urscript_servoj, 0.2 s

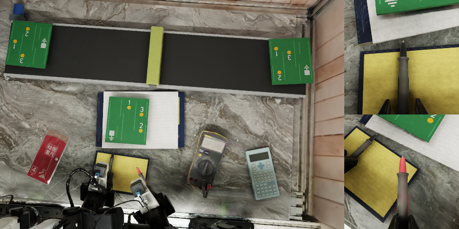R joints 82 65 34 -32 31 43, 119 -72 97, 55 31 -78, 52 -85 2, 12. L joints -79 88 35 -22 -38 -66, 147 70 30, 63 -9 -77, -15 -99 -1, 26. Camera 252 -144 981, 11 2 -99, 7 -100 -1
servoj([1.4278, 1.1379, 0.5898, -0.5502, 0.5347, 0.7421]) # right
rq_move(223) # right
servoj([-1.3852, 1.5427, 0.6072, -0.3781, -0.6604, -1.1486]) # left
rq_move(185) # left

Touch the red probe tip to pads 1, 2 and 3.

rq_move(255) # right
servoj([-1.3872, 1.5170, 0.6077, -0.3809, -0.6564, -1.1505]) # left
rq_move(181) # left
